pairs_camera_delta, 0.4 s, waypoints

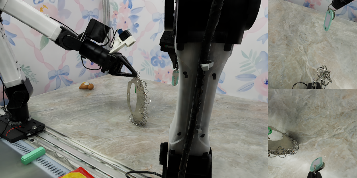R 123 -71 619, -1 69 73, 94 25 -23, 2. L -4 -52 712, 86 48 -16, -28 20 -94, 2. Camera 361, -1 -95 -31

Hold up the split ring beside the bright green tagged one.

R: rotation rx=-0.1 ry=+0.0 rz=+0.0 grip=-2 | L: position x=+7 y=-32 z=-26 rotation rx=+1.5 ry=+2.7 rz=-11.3 grip=-2
